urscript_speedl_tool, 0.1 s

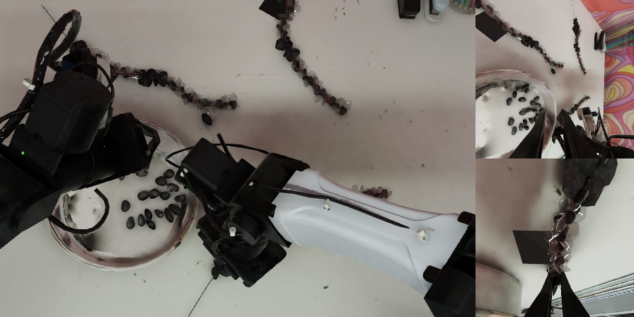R 48 834 163, -14 98 -12, 65 0 -76, 10. L -64 726 292, 49 72 49, 80 -59 7, 22. Camera 853, 7 94 35, 100 -7 0

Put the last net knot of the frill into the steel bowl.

speedl(in_tool([0.000, 0.000, 0.000, 0.00, 0.00, 0.00]), a=5) # right
rq_move(255) # right
speedl(in_tool([0.000, 0.000, 0.000, 0.00, 0.00, 0.00]), a=5) # left
rq_move(192) # left
